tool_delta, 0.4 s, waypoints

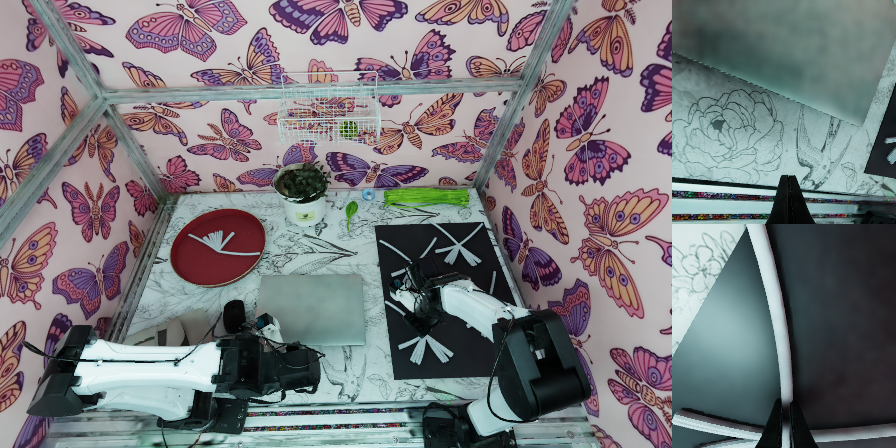R 208 865 336, -6 100 7, 76 0 65, 4. L -102 772 216, 21 89 40, 87 -36 34, 0. Camera 881, -1 78 62, 100 2 0

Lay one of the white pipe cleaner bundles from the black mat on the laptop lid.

R505499441500500500496 L500500500
